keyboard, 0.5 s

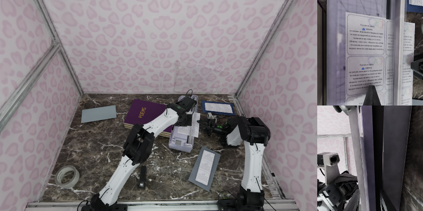R 270 831 569, -93 3 36, 1 100 -5, 31. L 184 812 554, 35 88 32, 93 -28 -23, 0. Camera 889, 2 76 65, 100 -3 0

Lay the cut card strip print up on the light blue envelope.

R> x1
